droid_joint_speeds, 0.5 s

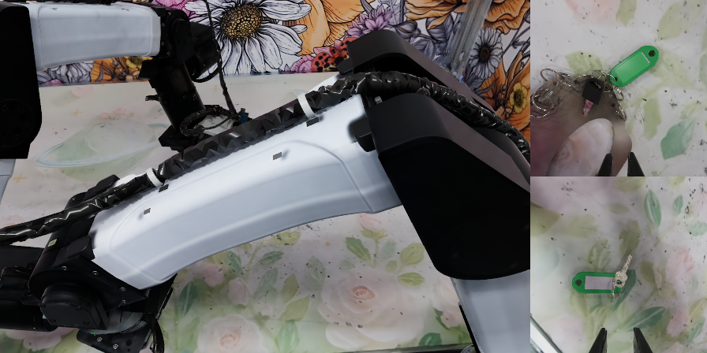R joints 85 118 88 -52 23 18, 99 110 57, 41 11 -91, 84 -43 33, 20. L joints -31 130 110 -69 15 84, 359 41 57, -12 -22 -97, -91 42 2, 12. Camera -137 -39 512, 71 -3 -71, -6 -100 -2

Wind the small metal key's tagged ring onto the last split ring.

[-0.02, 0.05, -0.03, 0.08, 0.01, -0.02, 0.87, 0.00, 0.00, 0.00, 0.00, 0.00, 0.01, 0.88]
